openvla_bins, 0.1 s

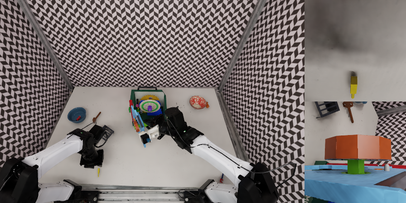R -25 106 749, -76 -8 65, -21 -91 -37, 20. L -283 327 790, 3 75 66, 99 -13 10, 33. Camera 870, 0 -64 -77

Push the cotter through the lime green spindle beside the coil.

128 128 128 128 128 128 0 128 131 130 129 129 130 89
